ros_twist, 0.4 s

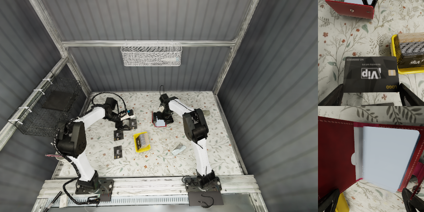R 397 -75 46, -3 35 -94, 9 -93 -35, 95. L 362 145 94, 8 -60 -80, -99 -16 2, 84. Camera -124 -59 886, 63 -1 -78, -2 -100 -1

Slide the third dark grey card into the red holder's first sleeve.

right_twist: {linear: {x: 0.001, y: 0.001, z: -0.004}, angular: {x: -0.08, y: -0.01, z: 0.01}}
right_gripper: {position: 0.095}
left_twist: {linear: {x: 0.055, y: -0.035, z: 0.003}, angular: {x: 0.00, y: 0.02, z: -0.01}}
left_gripper: {position: 0.078}
